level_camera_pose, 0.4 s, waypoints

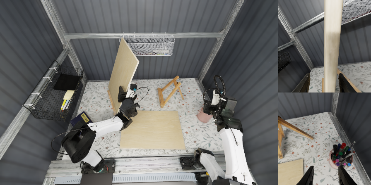R 427 622 418, 20 58 79, 97 0 -25, 41. L -98 572 510, -31 -10 95, 86 40 32, 45. Camera 876, -1 77 64, 100 1 0
R607656355520558579597500475041 L476643378469490595586540532045

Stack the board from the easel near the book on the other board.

R607656355520558579597500475040 L474645381468491594585540533045
